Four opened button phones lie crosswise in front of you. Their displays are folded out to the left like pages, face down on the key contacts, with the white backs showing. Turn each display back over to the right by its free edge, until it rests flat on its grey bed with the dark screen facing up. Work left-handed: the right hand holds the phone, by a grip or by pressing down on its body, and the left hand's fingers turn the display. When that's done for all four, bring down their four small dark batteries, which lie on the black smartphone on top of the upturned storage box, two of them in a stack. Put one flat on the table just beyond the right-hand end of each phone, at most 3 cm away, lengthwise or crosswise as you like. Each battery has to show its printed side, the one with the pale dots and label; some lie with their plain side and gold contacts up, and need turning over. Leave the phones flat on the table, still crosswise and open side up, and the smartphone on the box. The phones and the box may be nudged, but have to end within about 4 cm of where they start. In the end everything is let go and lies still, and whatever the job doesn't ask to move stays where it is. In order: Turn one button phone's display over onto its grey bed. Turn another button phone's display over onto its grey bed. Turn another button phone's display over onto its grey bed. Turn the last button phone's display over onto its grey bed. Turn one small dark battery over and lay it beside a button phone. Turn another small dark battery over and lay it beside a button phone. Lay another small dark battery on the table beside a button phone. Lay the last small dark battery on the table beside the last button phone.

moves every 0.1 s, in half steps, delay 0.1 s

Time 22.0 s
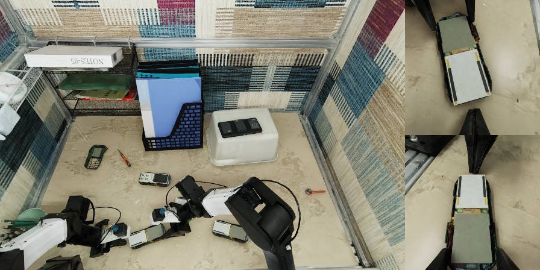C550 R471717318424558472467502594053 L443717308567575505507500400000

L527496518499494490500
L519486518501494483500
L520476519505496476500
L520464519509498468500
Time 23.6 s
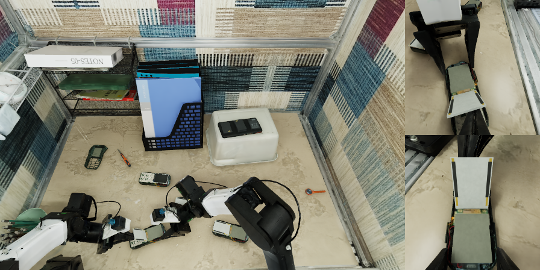C550 R471717318424558472467502594053 L452705309583555505507498400000

L534492531
L544498536502494487500
L551500541504492475500
L545516537504492478500
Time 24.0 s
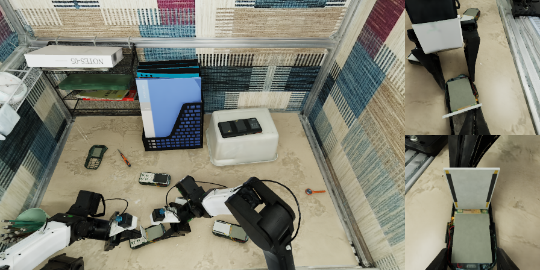C550 R471717318424558472467502594053 L458705311586552503506497400000

L538518539506492483500
L531512542513494488500
L524506541517494489500
L520506536517494492500
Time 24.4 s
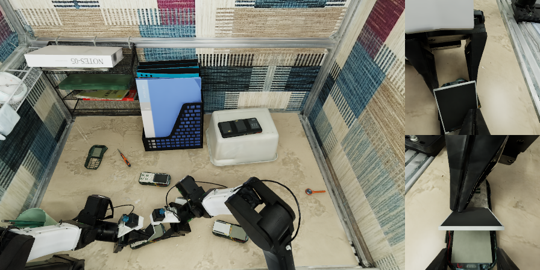C550 R471717318424558472467502594053 L462711312588547502507491401000

L517506530516496494500
L512500527514496498500
L509502524513496499500
L508506520511496501500
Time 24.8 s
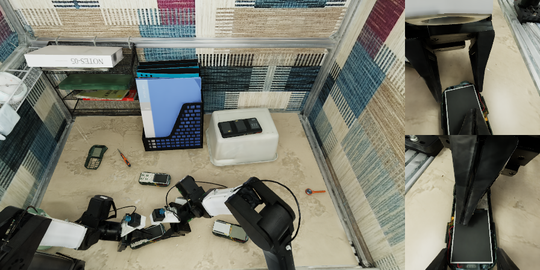C550 R471717318424558472467502594053 L464713314590544504507494400000

L508514517508496500500
L505516517507496502500
L502514514506494503500
L498516513504494507500
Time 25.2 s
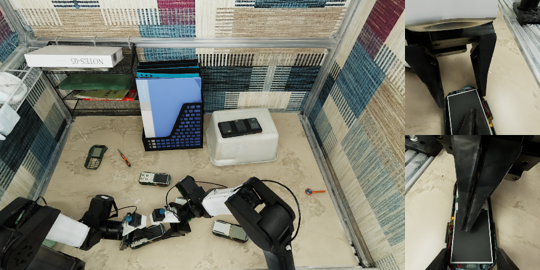C550 R471717318424558472467502594053 L466713315591541504506496400000

L497516511502492509500
L497516511502492509500
L497516511502492509500
L497516511502492509500
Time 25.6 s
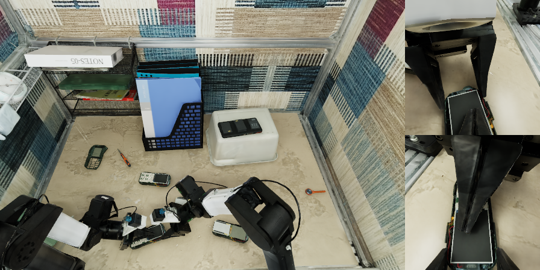C550 R471717318424558472467502594053 L466713315591540504506497400000

L497514511500492508500
L497514508500494508500
L494514508498494507500
L494512505498494507500
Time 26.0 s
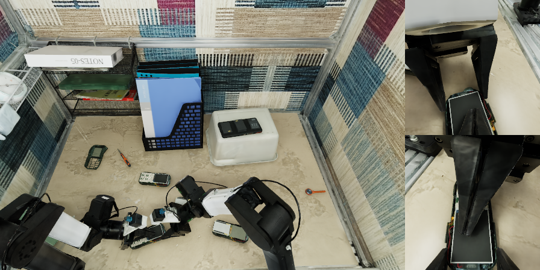C550 R471717318424558472467502594053 L466713315591540505506498400000

L494512505498494507500
L494512505497494508500
L494512505498494507500
R500498500500500500528 L494498505498494507500
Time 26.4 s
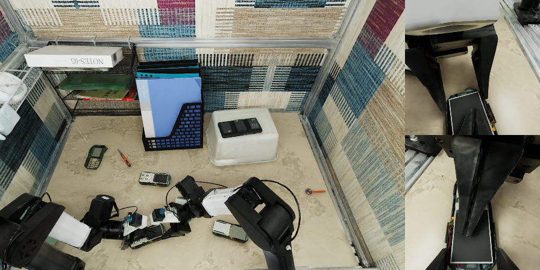C550 R471717318424558472467502594053 L466713315591540505506498400000

R500498500500500500528 L494484505498494507500
R503492500500500500519 L489466502498494507500
R504484502 L487450498
R511462506500502500500 L479450495496502501500
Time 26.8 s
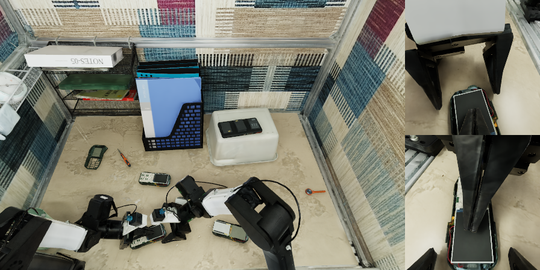C550 R471717318424559472467503594079 L465711316589544509510500401000

R518438511 L469460490493506501500
R537426526503512503500 L479476500491512508500
R555422542506520503500 L497482508492520512500
R552442539506520503500 L509478510497522508500
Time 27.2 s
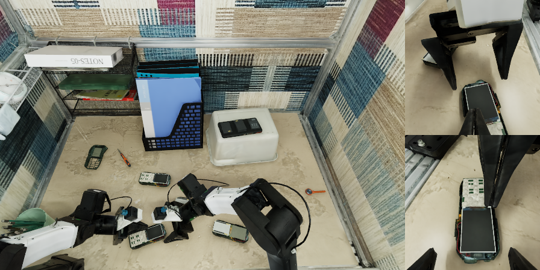C550 R475710320423559475471503596079 L461707319585551509511498401000

R565472533500524497500 L520482528501520513500
R572492529497526494500 L531488540502522517500
R583496535499532493500 L540488556503522521500
R587490548503536494500 L539486567506520522500
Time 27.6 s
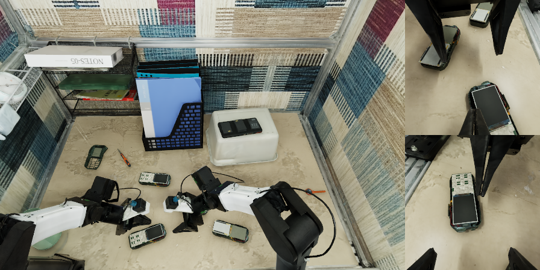C550 R485707325422560484483505598079 L464707325579561499502497400000

R584486551504536496500 L539488567506520524500
R577486549504534496500 L536490560505518523500
R556490535504524496500 L525490539502516517500
R548494529504522496500 L519494529501514513500
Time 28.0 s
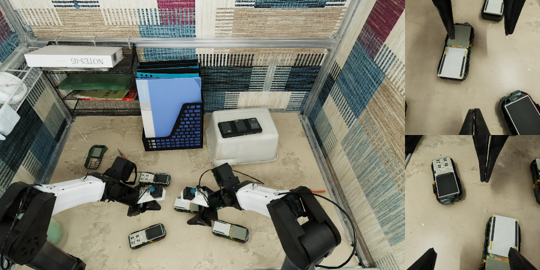C550 R496706331421561496498504600079 L470707336571571496495500400000

R546496523504518496500 L516496523499512511500
R547498522502520496500 L520496525498512510500
R541496525503518497500 L522490524501512507500
R533496518503516497500 L519488521501510504500
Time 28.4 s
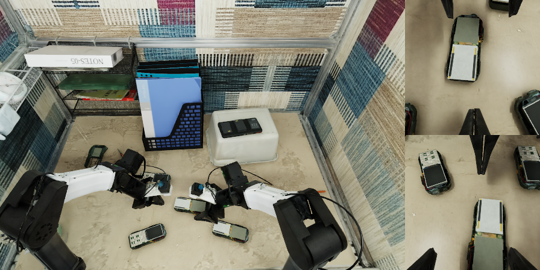C550 R502707335422563503507504600079 L472709341563577493491499400000

R529496514503512497500 L516486515501510501500
R524494511504510499500 L514486509499508499500
R521494514506510497500 L515488508500508497500
R521498511506510497500 L517490509499508496500
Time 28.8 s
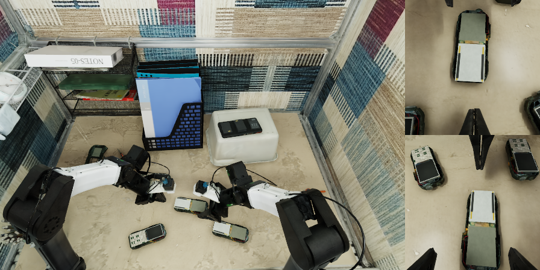C550 R505708337423563506511505599079 L472710343559580492489499401000

R522500512506510497500 L518492511500508497500
R521500514507510499500 L519490512499508496500
R516496515508508500500 L517486506500508494500
R511492512507506502500 L514484503500506492500
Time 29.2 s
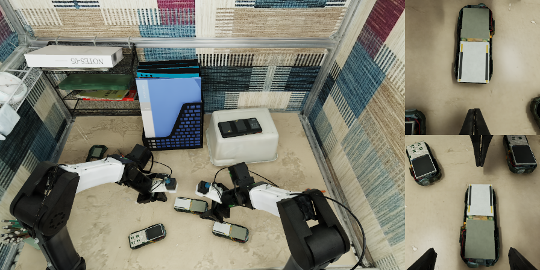C550 R507709337424564507514505599079 L473712345557582491488498401000

R508490512506506500500 L514482501500506492500
R508492509506504500500 L514482501500506492500
R508492509506504500500 L514480501500506492500
R508490509506504500500 L514480501499506490500
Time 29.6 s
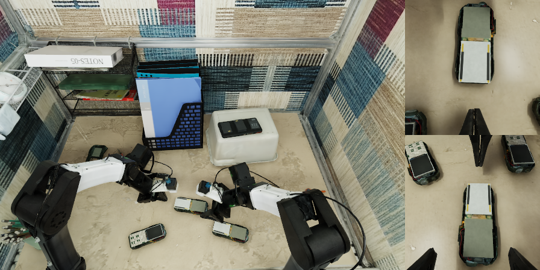C550 R508709337424564508515505599079 L473712345556582491487498401000

R507492507506504500500 L513482502499504490500
R503492506 L511486498498504491500
R501496504 L507492496497502494500
L504494496
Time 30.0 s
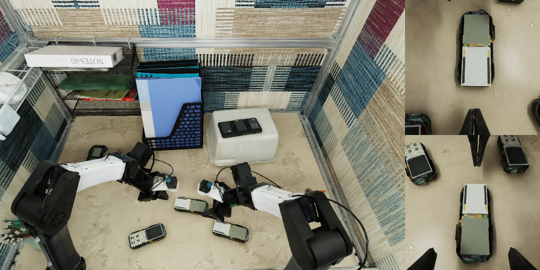C550 R508708338424564511516503599079 L475710345558581490485499401000

hold
hold
hold
hold
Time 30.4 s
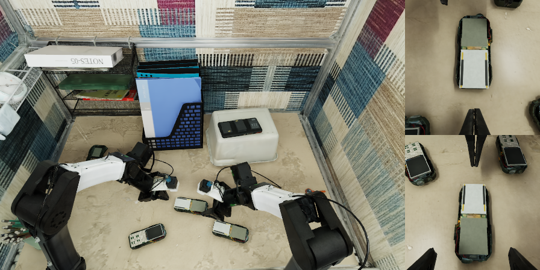C550 R509708339424564511516502599079 L475709345559580489485498401000

R497518500 L504510502502500509500
R496534501 L506518500504500516500
R496536501 L506520500503500519500
R496542501 L500526503502498517500
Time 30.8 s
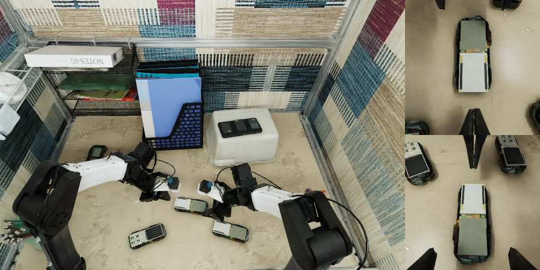C550 R508709339424563512517501599079 L477710344558581489483499402000

R494540503 L494528505501494513500
R494536503 L494528505501494510500
R494536500 L497526506502496509500
R494530500 L497524506504496507500
